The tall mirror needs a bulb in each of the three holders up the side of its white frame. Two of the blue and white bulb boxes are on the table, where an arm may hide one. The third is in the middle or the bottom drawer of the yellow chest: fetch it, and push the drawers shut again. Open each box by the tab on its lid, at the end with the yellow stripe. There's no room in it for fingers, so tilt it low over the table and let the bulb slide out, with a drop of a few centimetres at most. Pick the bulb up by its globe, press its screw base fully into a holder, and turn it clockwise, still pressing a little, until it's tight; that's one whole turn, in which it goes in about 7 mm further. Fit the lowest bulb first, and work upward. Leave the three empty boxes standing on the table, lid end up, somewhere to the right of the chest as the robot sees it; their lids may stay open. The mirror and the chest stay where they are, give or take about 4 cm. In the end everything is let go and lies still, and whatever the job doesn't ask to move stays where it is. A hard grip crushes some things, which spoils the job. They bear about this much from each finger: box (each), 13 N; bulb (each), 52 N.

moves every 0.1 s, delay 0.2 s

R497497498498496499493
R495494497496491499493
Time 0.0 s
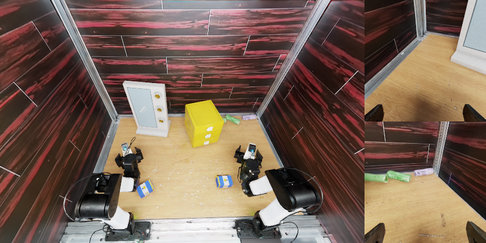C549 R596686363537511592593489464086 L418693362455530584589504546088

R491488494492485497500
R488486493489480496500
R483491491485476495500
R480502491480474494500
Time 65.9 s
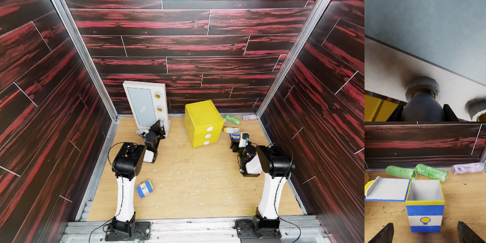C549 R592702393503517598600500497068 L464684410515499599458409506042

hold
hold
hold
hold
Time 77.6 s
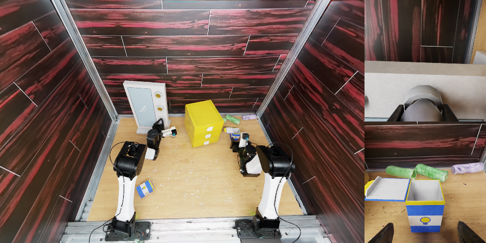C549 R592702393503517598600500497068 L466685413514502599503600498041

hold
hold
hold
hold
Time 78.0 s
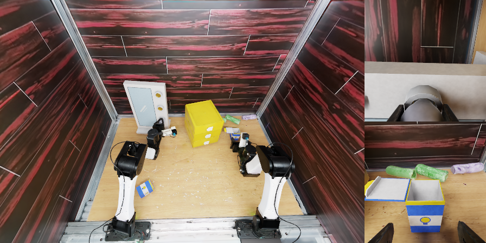C549 R592702393503517598600500497068 L466685414514501599503600498041

hold
hold
hold
L500499500500500499540
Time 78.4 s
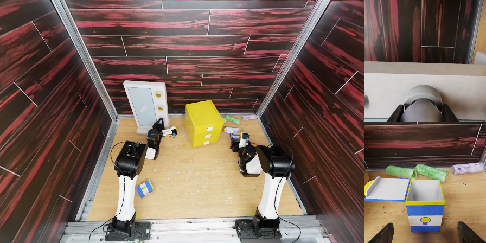C549 R592702393503517598600500497068 L466685414514501599503600499041

L500499500500500500540
L500503499499500500524
L499514497495500500500
L499515497494500501500
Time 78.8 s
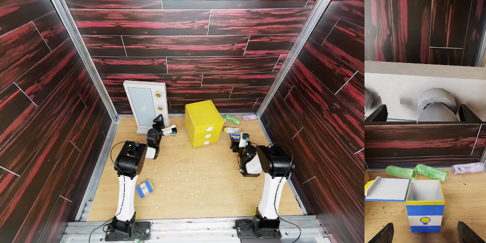C549 R592702393503517598600500497068 L466681415514495599504600504080

L499515497494500501500
L498515489495500501500
L497514482495500501500
L496508471497500500500
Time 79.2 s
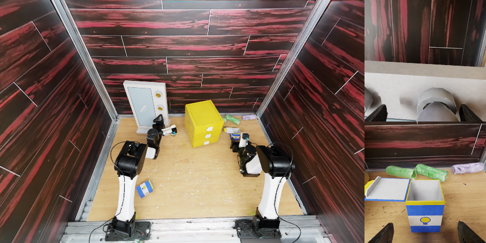C549 R592702393503517598600500497068 L466685413514499599503600500080

L495492466
L493480464498500495500
L494479465492499492500
L494478463487499489500
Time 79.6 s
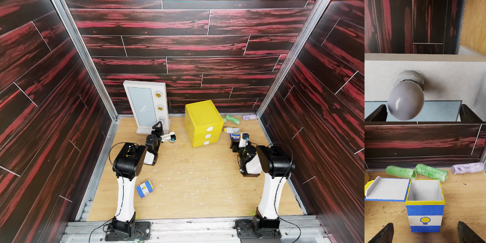C549 R592702393503517598600500497068 L464690403514507599503600493080

L493484460482498487500
L492497456479498487500
L491508454476498488500
L493514463479499491500
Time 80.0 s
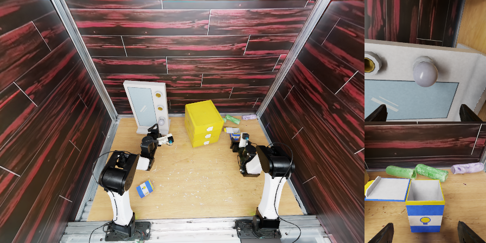C549 R592702393503517598600500497068 L461681391514515598515597483080

L492514462479500491500
L492514459479500491500
L492512459480500492500
L490510457481500492500
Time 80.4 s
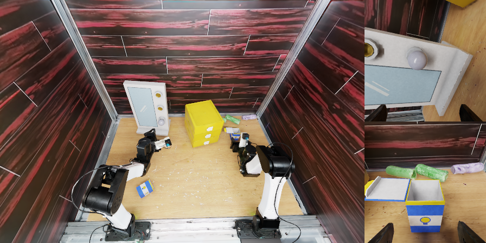C549 R592702393503517598600500497068 L459682378515533593525590464080

L489512455480500491500
L489516453479500491500
L490515451479500491500
L490517449479501491500
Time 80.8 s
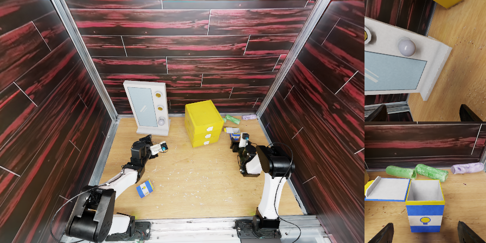C549 R592702393503517598600500497068 L455681366517544588533582453080

L490518447478501491500
L490519446478501491500
L492520445478502491500
L492522443477502491500
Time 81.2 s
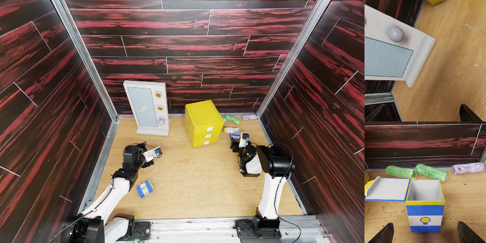C549 R592702393503517598600500497068 L452681355520553582540572444080

L497520457481502493500
L498520456481502492500
L498519453481503491500
L494516448481502490500
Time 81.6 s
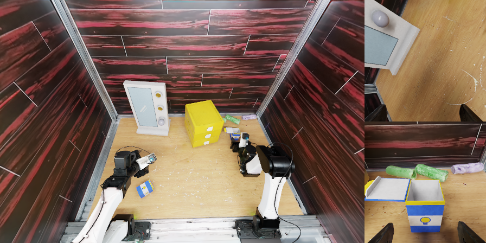C549 R592702393503517598600500497068 L448684341524565572546558433080

L495516444480503490500
L498519442479505489500
L501517445480506489500
L504515447480506488500
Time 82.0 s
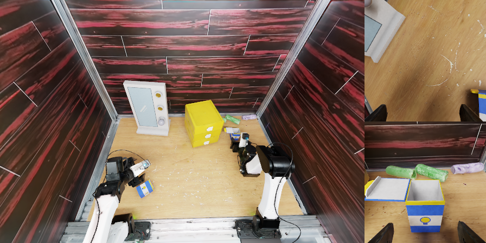C549 R592702393503517598600500497068 L442688328527573562554542427080

L508513450481507487500
L509508458484507488500
L512507465485507488500
L514507472485507488500
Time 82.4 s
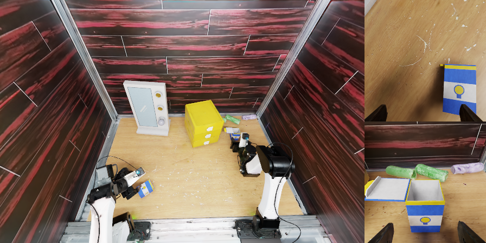C549 R592702393503517598600500497068 L440693316533580549558524422080

L513507476486506488500
L511502483491505491500
L511500490495504493500
L512499495497504495500
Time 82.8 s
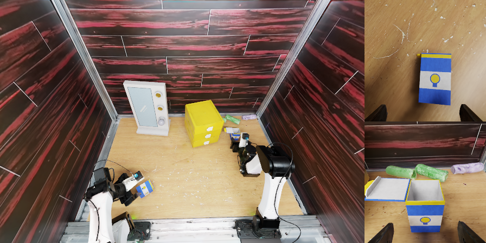C549 R592702393503517598600500497068 L441698310541583536558506419080

L513500497498504495500
L513502498498503495500
L512504498497502495500
L512506497496501494500
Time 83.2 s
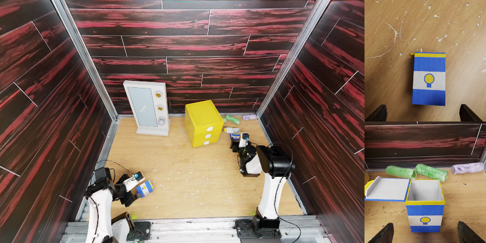C549 R592702393503517598600500497068 L443698311543583535556505418080

L511506495496501494500
L510504494497501495500
L509501494498501496500
L509500494498501496500
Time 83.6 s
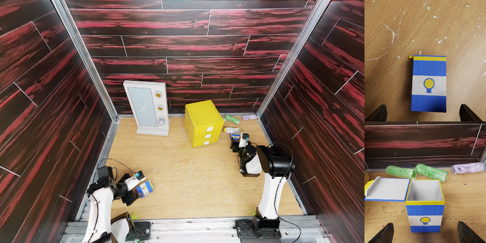C549 R592702393503517598600500497068 L443700311544583533557503418080

L508499494498501496500
L508499493498502496500
L508499493498502496500
L507500494498501497500
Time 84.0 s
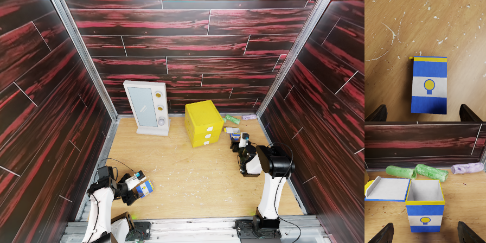C549 R592702393503517598600500497068 L444700312545583533557502418080

L505500495
L502499497
hold
hold
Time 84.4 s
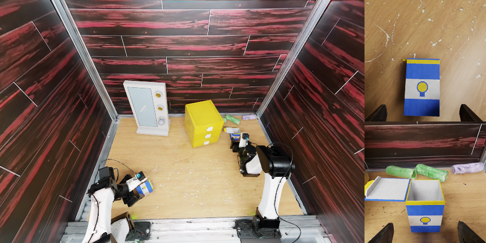C549 R592702393503517598600500497068 L446700310547582531556499417080

hold
L499500502
L499500502
hold
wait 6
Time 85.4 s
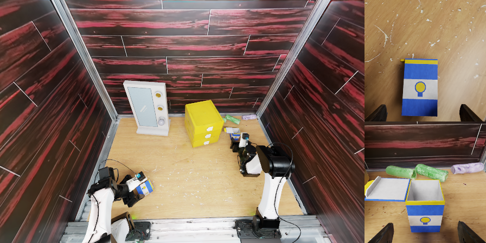C549 R592702393503517598600500497068 L446700310547582531556499417080

hold
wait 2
L501505501500501500500
L502510502500502500500
L505518505
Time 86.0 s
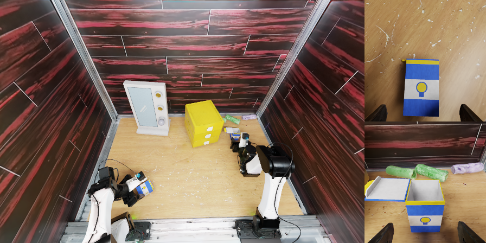C549 R592702393503517598600500497068 L446700310547582532556500417080

L507523506500503500500
L508523508
L506519510
L505515511
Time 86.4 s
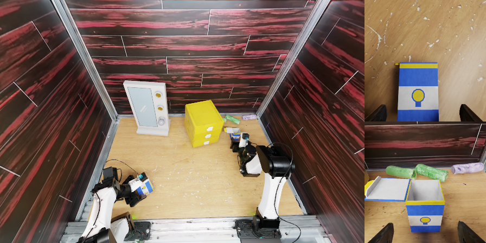C549 R592702393503517598600500497068 L449707311550582529552498415080

L501510509502498502500
L500509507501497502500
L499510506500497502500
L501511504
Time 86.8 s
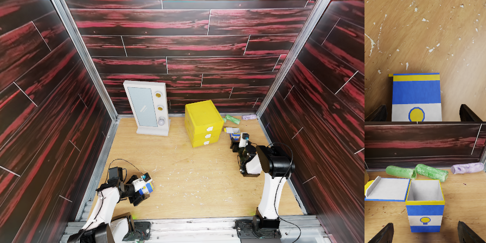C549 R592702393503517598600500497068 L451709313550581530553500415080

L501512504
L500511504
L499511504
L498508503
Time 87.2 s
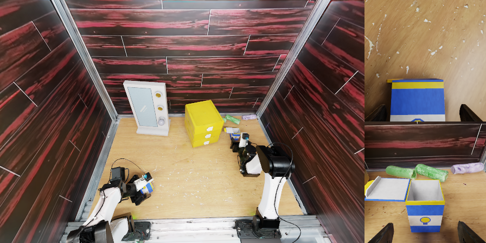C549 R592702393503517598600500497068 L452711314550581530553499415080

L498506502
L497504501
L497504500
L497504499
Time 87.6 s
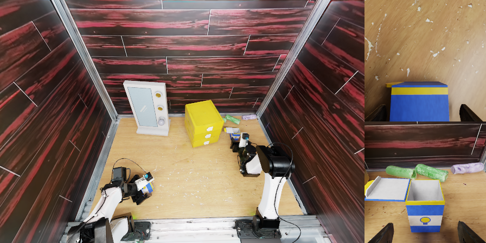C549 R592702393503517598600500497068 L452712315550581531554499416080

L497504499
L498504499
L498503499
L499502499
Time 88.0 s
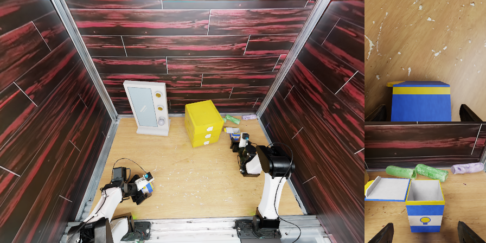C549 R592702393503517598600500497068 L452713315548582531554500416080

hold
hold
hold
hold
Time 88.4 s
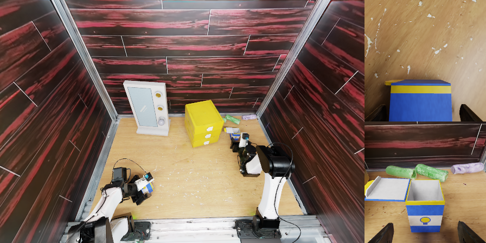C549 R592702393503517598600500497068 L452713315548583530554500416080

L500500500500501500467
L500500500500501500467
L500499500500500500482
hold
hold
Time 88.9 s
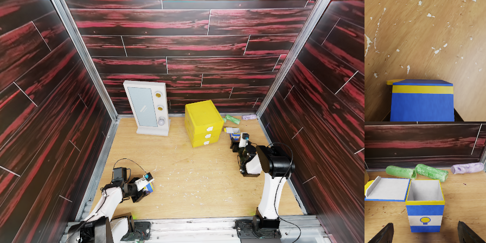C549 R592702393503517598600500497068 L452714314548583530554499416049

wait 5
L500492501
L500484501
L506473505500501505500
L511464510499501509500
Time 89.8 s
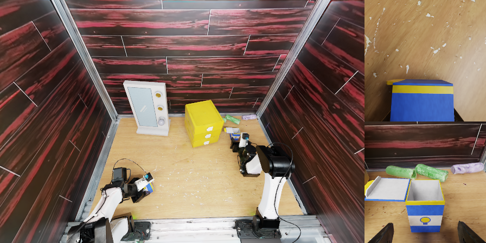C549 R592702393503517598600500497068 L452712314547583530554500416049

L523469515497499510500
L527479517494494509500
L526490516493491507500
L526495519494486505500
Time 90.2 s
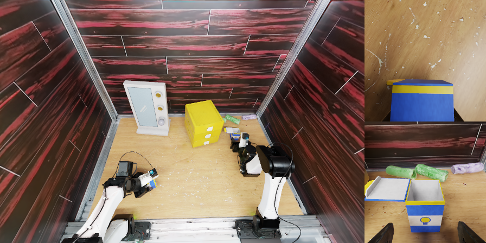C549 R592702393503517598600500497068 L461702318542587526547504412049

L529496524497484503500
L534495528499484501500
L538494531502482498500
L541492532504480495500
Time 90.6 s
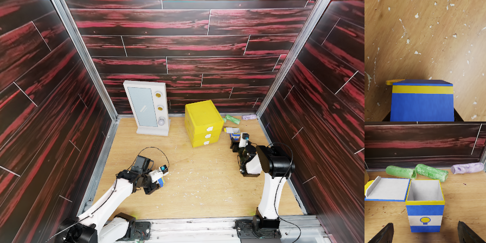C549 R592702393503517598600500497068 L471703320535591521553499415049

L542492530505479494500
L544492529506477492500
L546492529507476491500
L543491527507477491500
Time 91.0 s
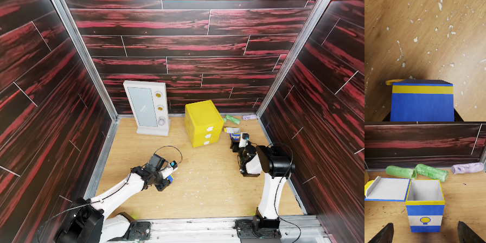C549 R592702393503517598600500497068 L482704323533591525563498422049

L542493528509475491500
L540494527511475491500
L533495524510478492500
L524500523510480493500
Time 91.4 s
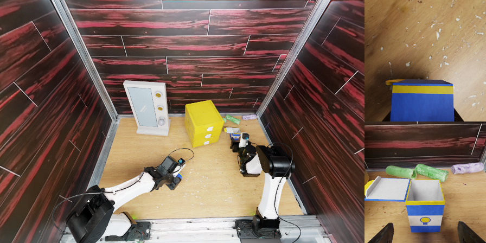C549 R592702393503517598600500497068 L494705326532589533575498434049

L517502523511481494500
L514505521511484495500
L511503517509488496500
L506505513507491496500
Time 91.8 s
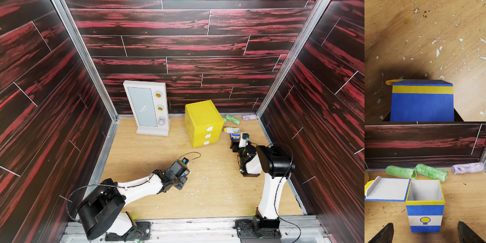C549 R592702393503517598600500497068 L499708329528586543584499447049

L503506510506493497500
L502508508505495498500
L503509507504497499500
L504509507504497498500
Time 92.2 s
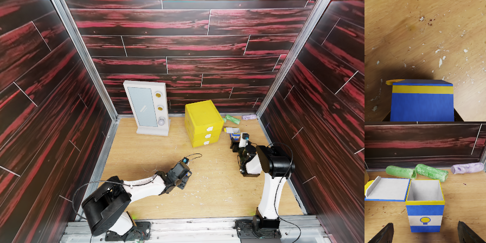C549 R592702393503517598600500497068 L499710330527584547587499451049

L504509507504498498500
L503507506504498499500
L503504506504498499500
L503501507504498499500
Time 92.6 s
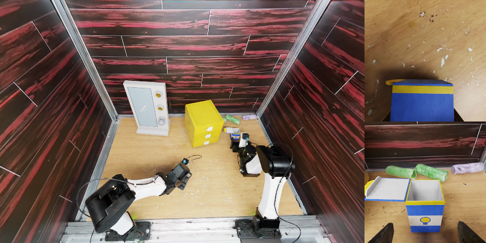C549 R592702393503517598600500497068 L500713330527584547587499451049

L503501506503498499500
L502501505503498499500
L502501505503498499500
L501500504503498499500
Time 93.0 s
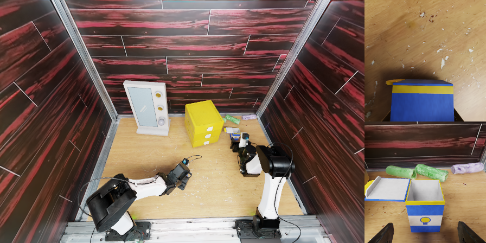C549 R592702393503517598600500497068 L500713331527584547587499451049

L501500503
hold
hold
hold
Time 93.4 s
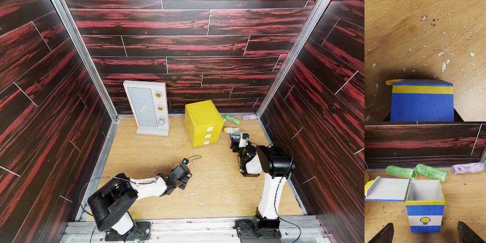C549 R592702393503517598600500497068 L500713332527582550588500452049

hold
hold
hold
R500500500500500500512 L499501499499501501522
R500500500500500500512 L500501499500501501522
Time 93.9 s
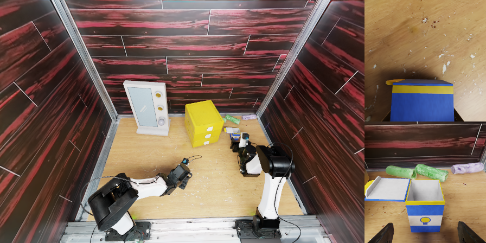C549 R592702393503517598600500497068 L500713332527582550588500453049

R500500500500500500507 L500500499499501501512
L500500499499500500500
R499494495499500500500 L498496497
R499489489497501500500 L496491494
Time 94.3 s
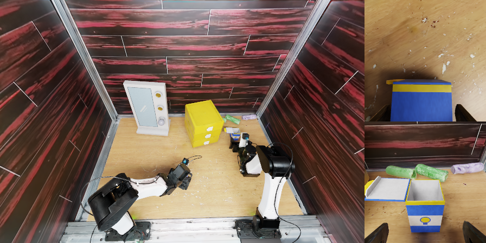C549 R592702393503517598600500497080 L500713332527582550588500453070

R489486479491503502500 L494484490
R481482472487506504500 L493477487
R478487476488506504500 L494478488
R475500475485507504500 L492482488
R477515472482509504500 L490486488
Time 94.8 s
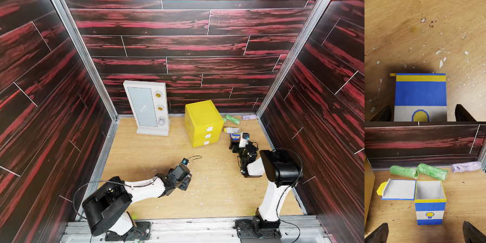C549 R586693387503522598600501496080 L500708330529581550588499452070

R473519467480509504500 L489484488
R471513466482509504500 L488480490501499500500
R472510467484510503500 L486478491503500499500
R473511468484511503500 L485478492504500499500
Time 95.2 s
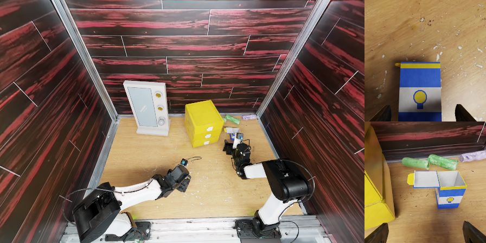C549 R573694378506537593600505492080 L498702326529581550587499452070

R486510477488510501500 L487486493
R486505480489510501500 L485486497503500500500
R482500479491510502500 L480485499504501500500
R472496476491509503500 L476480501505501499500
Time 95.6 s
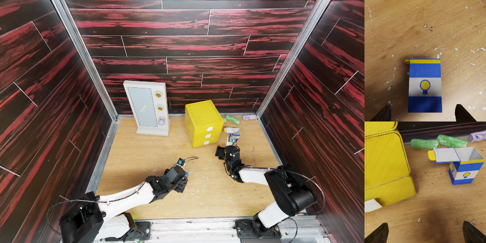C549 R566698371510548587599504487080 L495698325531579553588498452070

R480495482494507502500 L481483501504502499500
R484496481493509502500 L482484502503503499500
R483498478492510501500 L479486502503504499500
R473495474491509501500 L475482504504504499500
